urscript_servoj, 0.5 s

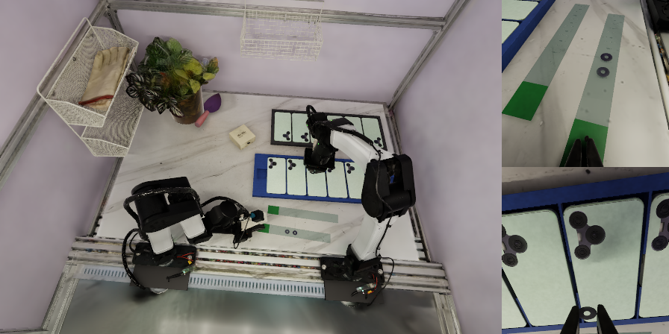R joints 19 108 82 -63 0 26, 328 -183 71, 0 0 -100, -10 -100 0, 13. L joints -60 100 9 60 17 11, 118 -3 14, 16 -86 -49, -98 -18 -1, 3. Camera -158 34 919, 49 1 -87, 7 -100 2
servoj([0.3401, 1.8866, 1.4228, -1.0948, 0.0067, 0.4508]) # right
rq_move(218) # right
servoj([-1.0535, 1.7529, 0.1639, 1.0461, 0.2916, 0.1861]) # left
rq_move(248) # left

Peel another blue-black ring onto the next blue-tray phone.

servoj([0.2832, 2.0140, 1.5805, -1.1347, -0.0020, 0.3756]) # right
rq_move(237) # right
servoj([-1.0501, 1.7416, 0.1673, 1.0013, 0.2939, 0.1869]) # left
rq_move(245) # left
